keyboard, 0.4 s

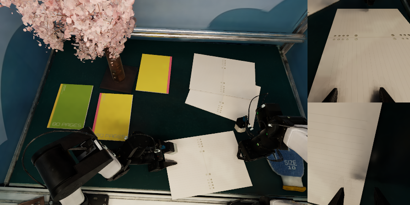R 341 748 171, -14 99 -7, 95 15 26, 41. L 73 767 172, 89 45 10, 12 -1 -99, 55. Camera 781, 1 89 46, 100 -1 0

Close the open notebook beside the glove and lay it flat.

R> a1 f16 s5 q1 x1
